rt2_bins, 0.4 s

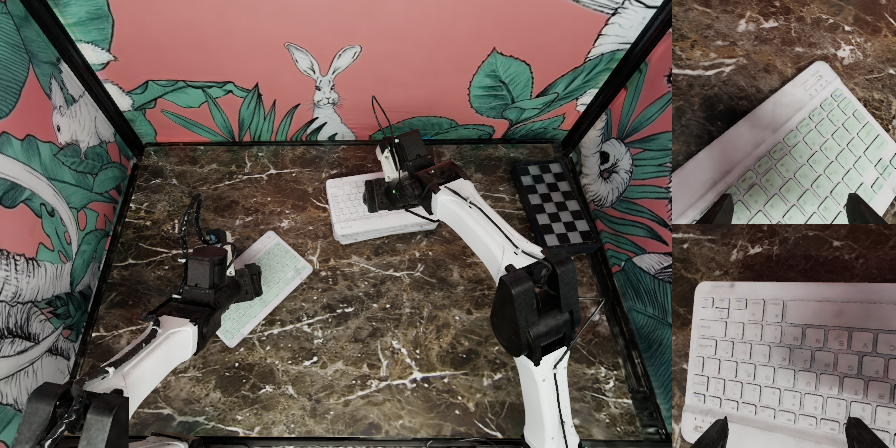R 517 -52 104, 41 33 -85, 26 -94 -24, 67. L 353 243 61, 64 -12 -76, 8 -97 23, 66. Camera 38 31 865, 48 2 -88, 0 -100 -2

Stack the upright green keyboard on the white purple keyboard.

0 112 169 120 129 125 146 69 116 140 128 124 135 166 69
